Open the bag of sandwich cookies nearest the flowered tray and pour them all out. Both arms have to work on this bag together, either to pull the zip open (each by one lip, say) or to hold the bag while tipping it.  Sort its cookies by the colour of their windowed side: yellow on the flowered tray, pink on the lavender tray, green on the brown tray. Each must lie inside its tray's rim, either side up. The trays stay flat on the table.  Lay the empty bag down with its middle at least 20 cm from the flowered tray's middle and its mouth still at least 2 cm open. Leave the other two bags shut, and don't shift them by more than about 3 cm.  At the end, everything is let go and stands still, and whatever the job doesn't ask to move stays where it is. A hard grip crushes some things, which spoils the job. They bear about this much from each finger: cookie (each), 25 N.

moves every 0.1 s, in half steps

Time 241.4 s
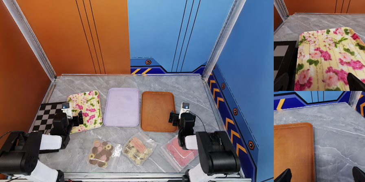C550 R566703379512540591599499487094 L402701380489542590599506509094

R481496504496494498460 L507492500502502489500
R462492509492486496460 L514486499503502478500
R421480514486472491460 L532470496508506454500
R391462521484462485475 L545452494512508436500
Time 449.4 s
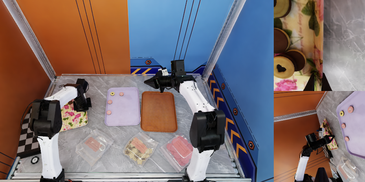C550 R510656397414539533533592478000 L415716392497599511597500526011

L496498498
L496500498
L496500498
L496500498
L496500498
L496500498
L496500498
hold
L496500498
hold
L503500498
L510500497
L526500495
L542500493500502500500
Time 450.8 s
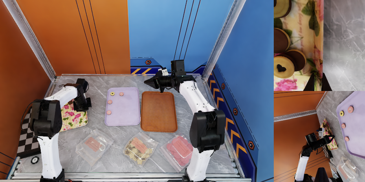C550 R510656397414539533533592478000 L415716392497599511597500526011

L561500492500504500500
L576500491500506497500
L590500493501506494500
L595500497503506490500
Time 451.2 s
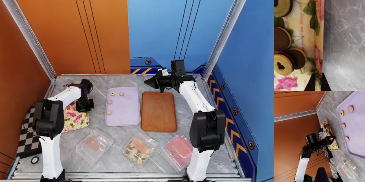C550 R510656397414539533533592478000 L419716390491599509597506524010

L586500501504504489500
L580500503506504488500
L575500507506502488500
L573500508505504486500
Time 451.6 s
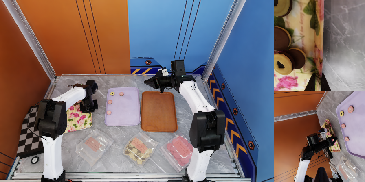C550 R510656397414539533533592478000 L425716389490599508597507523009

L573500508506504485500
L565502507506504485500
L563502508506504485500
L568502507506504485500
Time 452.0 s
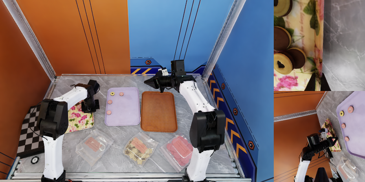C550 R510656397414539533533592478000 L427716389490599508597508523009

L570502508506504485500
L568502507506504485500
L563502508506504485500
L559502509506504485507
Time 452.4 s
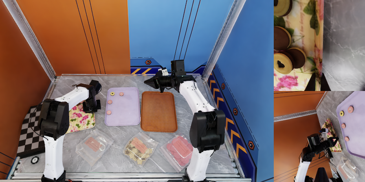C550 R510656397414539533533592478000 L429716388490599509597508522009

L559502509506504485500
L557502510506504485500
L557502510505504484500
L556502508505504484500
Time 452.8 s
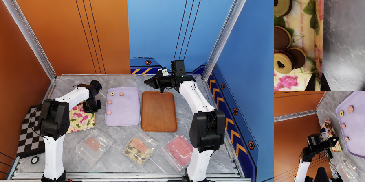C550 R510656397414539533533592478000 L429716388490599508597508522009

L556502508505504484500
L552502509506502485500
L540502507505502486500
L526502508503500488500
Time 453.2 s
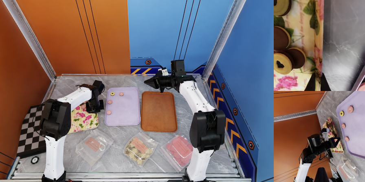C550 R510656397414539533533592478000 L434716388493599510598505521009

L515504506503500490500
L509504506502500493500
L505504504
L502504503
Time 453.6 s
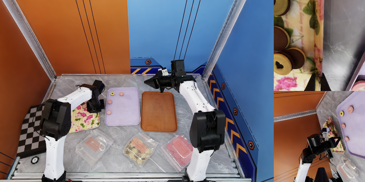C550 R510656397414539533533592478000 L436716389496599511598502521009

hold
L497504500
L497504500
L497504500
L497504500
L497504500
L497504500
L496504498
L496504498
L503504498
L509504498
L513504498
L518504497
L518504497
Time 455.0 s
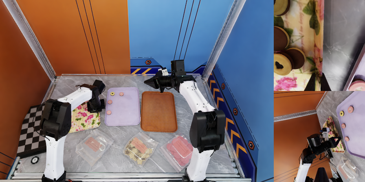C550 R510656397414539533533592478000 L437716390497599512598500521010

L512504496
L504504495497500502517
L496504495497500502517
L490504493496500505511
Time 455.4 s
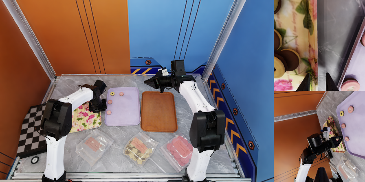C550 R510656397414539533533592478000 L440716390501599512598496521026

L481500492496498511500
L480480490496498511500
L480460490496498511500
L478436491497498512500
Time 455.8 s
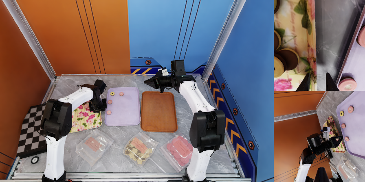C550 R510656397414539533533592478000 L441715391503599512598494521026

L477416492498498514500
L472430489496498515500
L468450481495498516500
L465466476495498516500
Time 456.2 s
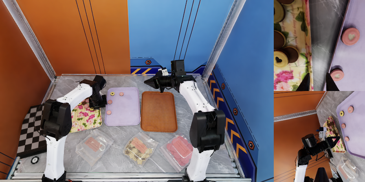C550 R510656397414539533533592478000 L442709392504599512598493521026

L466470478496498518500
L467470482498498517500
L466470485499498518500
L469470488499498516500
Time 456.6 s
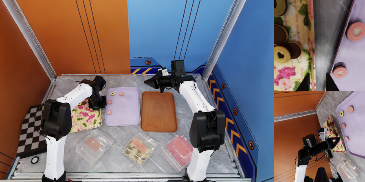C550 R510656397414539533533592478000 L441709390502600509598496521026

L474470495502498513500
L482474499504500509500
L488486501503500508500
L493498500
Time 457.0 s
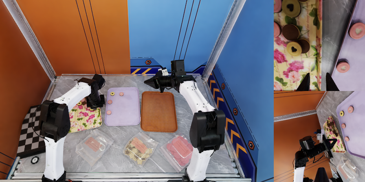C550 R510656397414539533533592478000 L438704389498599511598500521026

L496506501
L500508500
L503508500
L503508500
L501508502
L501506502
L503506500
L503506500
L501506502
L490492497
L480476493
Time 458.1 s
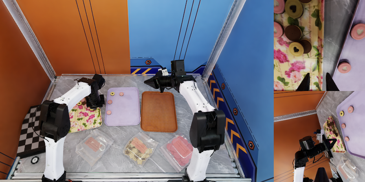C550 R510656397414539533533592478000 L438704389497599511598501521026

L443458477
L407438465499500498500
L362440448498498497495
L339452438495498496495
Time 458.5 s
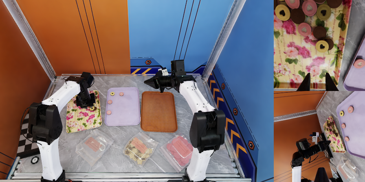C550 R510656397414539533533592478000 L422697386496599511597501524023

L333476430492502496494
L338494429489506496494
L343498430488508494494
L345494433491510494494
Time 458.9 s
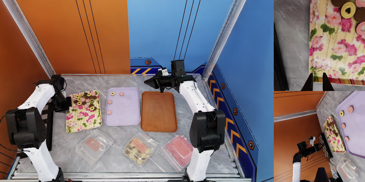C550 R510656397414539533533592478000 L391696377496600506595502530015

L348490433492510493494
L349490431492512493495
L350488432492512493495
L349486438492512493495
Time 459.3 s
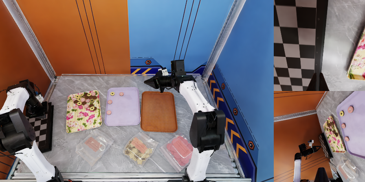C550 R510656397414539533533592478000 L363694366497600503595502532003

L349494445492512493495
L355506443490512490500
L391510451489512488500
L426508460490512490500
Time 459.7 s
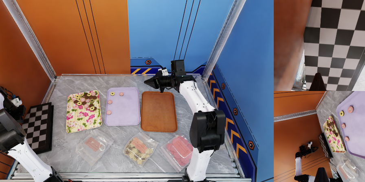C550 R510656397414539533533592478000 L340692359499600498595502530000

L469508475494510489507
L462516489
L455520496506496501500
L454522499507494500500
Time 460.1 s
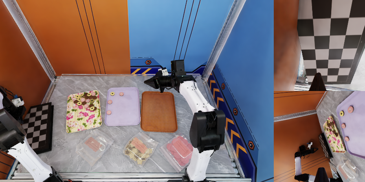C550 R510656397414539533533592478000 L342691357502600494597499523000

L454522499507492500500
L453524500508490501500
L453524500510490503500
L452524503508490504500
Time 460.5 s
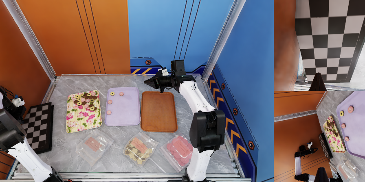C550 R510656397414539533533592478000 L343691357504600493597498522000

L454524502508490504500
L451524501508490504500
L451524501508490504500
L451524501506490505500
L451524501506490505500
L500500500500500500500
hold
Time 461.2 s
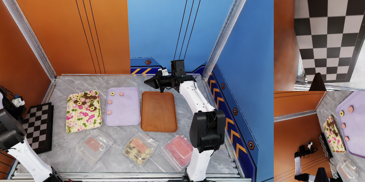C550 R510656397414539533533592478000 L343691357504600493598497522000

L499500498
hold
L510502500
L522502499
L530504500500510500500
L538506501500522500500
L558506504498552497500
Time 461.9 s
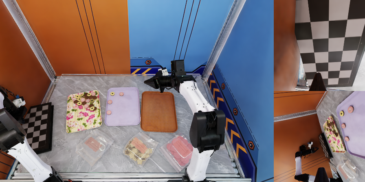C550 R510656397414539533533592478000 L342694358503600495598498518000

L576504508498580497500
L584502515502614496540
L587496520505636496540
L585488527512650496540
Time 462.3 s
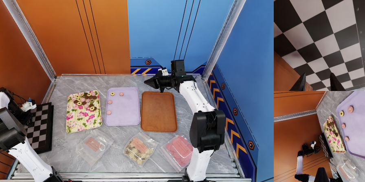C550 R510656397414539533533592478000 L346701359503600494596495474043

L580484530514652495540
L577484527514650492540
L578486524514648492522
L579484519510624493506
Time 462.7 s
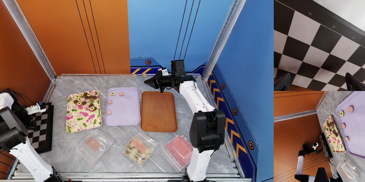C550 R510656397414539533533592478000 L349704362503600499562497421088

L578482514507602492500
L573474511504570492500
L571472505501546492500
L570472500500530493500
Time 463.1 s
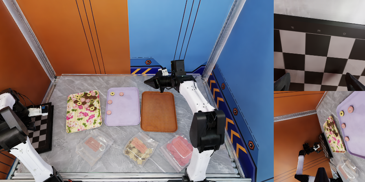C550 R510656397414539533533592478000 L350704364504600501537500407088

L569472499497522492500
L568472497497518492500
L569472496495516494500
L562472493495512494500
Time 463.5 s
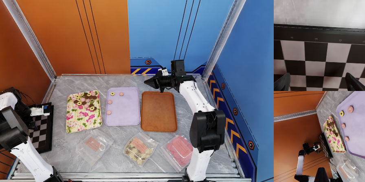C550 R510656397414539533533592478000 L354703365504600502530500405088

L546476491495508494500
L523486488496502495500
L509498488
L502504493
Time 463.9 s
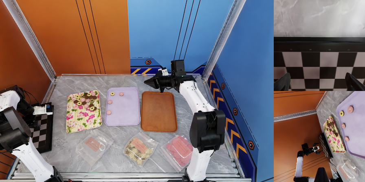C550 R510656397414539533533592478000 L359700364507600500527498404088

hold
hold
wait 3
L497518500
L497532500
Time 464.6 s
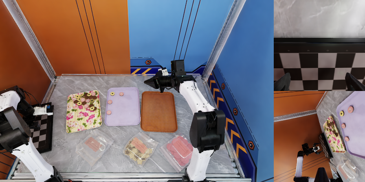C550 R510656397414539533533592478000 L360702363508600499527497404088

L497540502
L492538509
L488536514505498504500
L488536514
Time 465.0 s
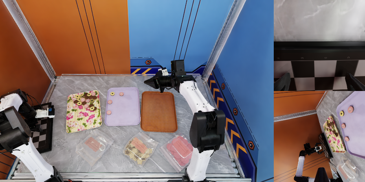C550 R510656397414539533533592478000 L361706363508600499527497404088

L492530513
L494524512502500503500
L507520512501504502500
L520518513501508502500
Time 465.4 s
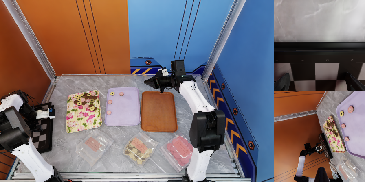C550 R510656397414539533533592478000 L360708363507600500527498404088

L531518512501512502500
L544518512500516500500
L554518512497518500500
L554516509496518498500
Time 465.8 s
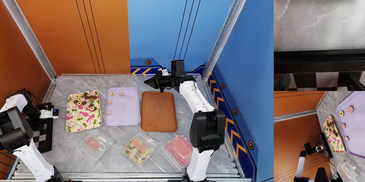C550 R510656397414539533533592478000 L365708365505600500522499402088

L544516505498514497500
L540516503498512497500
L536516501498512497500
L537516503496510495500
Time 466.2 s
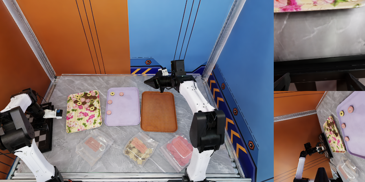C550 R510656397414539533533592478000 L370708365504600500517499401088

L532516503496510495500
L531516502496508495500
L531516502496510495500
L534516499496510495500
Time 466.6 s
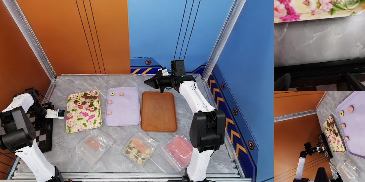C550 R510656397414539533533592478000 L372708366504600500513499401088

L530516500498508494500
L526516501498506494500
L521516502498504494500
L520516503499504496500
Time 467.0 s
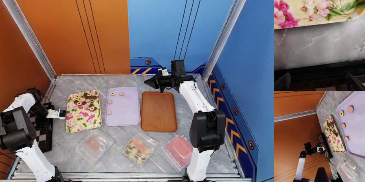C550 R510656397414539533533592478000 L374708365504600499511499401088

L518516501499504496500
L518516501498504494500
L515516504
L515516504
L514516502
L514516502
L512516503
L512516503
L512516503
L511516502
L511516502
L511516502
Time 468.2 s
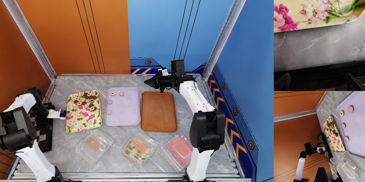C550 R510656397414539533533592478000 L375708365504600499510499400088

L511516502
L511516502
L511516502
L510516503
L508516501
L504512502
L491500504
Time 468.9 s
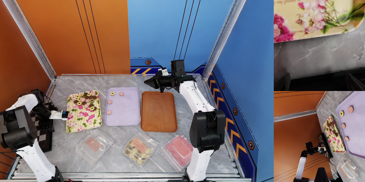C550 R510656397414539533533592478000 L378711365509600497509497400088

L489492506504498505500
L488492504
L491492504
L491494502
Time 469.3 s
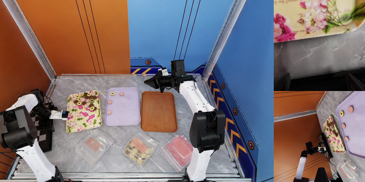C550 R510656397414539533533592478000 L377711366508600498509497400088

L494492502
L494494502
L496494501
L494494502
L496494501
L497494502
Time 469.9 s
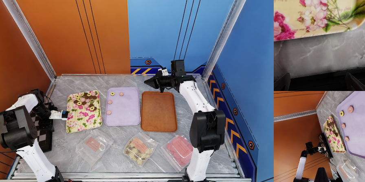C550 R510656397414539533533592478000 L377711365507600498509497400088

L500494503
L500494503
L502476503
L504458502
L506436501
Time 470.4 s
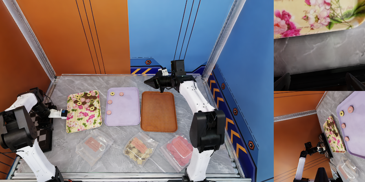C550 R510656397414539533533592478000 L376708367506600500509500400088

L507426492
L505448486498488494500
L503476480499478488500
L492496476509448476500
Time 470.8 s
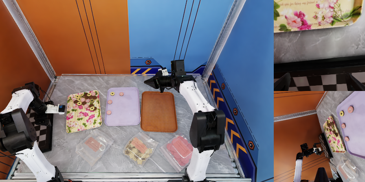C550 R510656397414539533533592478000 L375699368505600504515503401088

L484502479521420464500
L477502482533402458500
L476498498541396457500
L478496514546394458500
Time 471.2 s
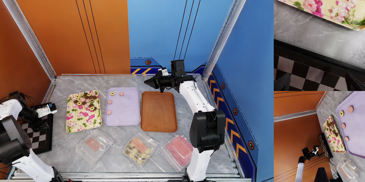C550 R510656397414539533533592478000 L369699362514597522560509421088

L475494523548394457500
L471492524551392457500
L465490526551392457500
L459486525553388458500
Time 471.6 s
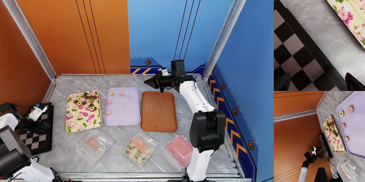C550 R510656397414539533533592478000 L365700359510588547594506467088

L451482529556384458500
L447480527556388461500
L443476527554392465500
L435476526545416474500
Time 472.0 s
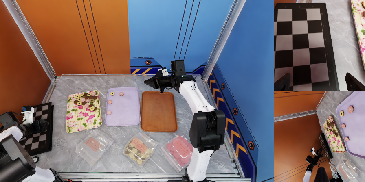C550 R510656397414539533533592478000 L360700359494576565597490521088

L428482521535436484500
L423488517525460494500
L428502511516478498500
L433516507509490498500
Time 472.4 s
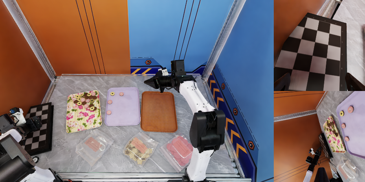C550 R510656397414539533533592478000 L350699359483570569589481542088

L434512512507496502500
L446500518509502506500
L460494520509504506500
L478496517508506507500
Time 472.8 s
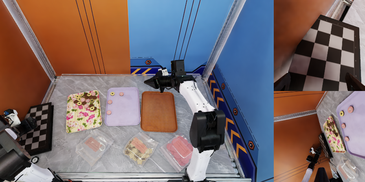C550 R510656397414539533533592478000 L343701359481570569587480545088

L486496515506508505500
L490498513506508505500
L490498513506506505500
L490500513506506505500
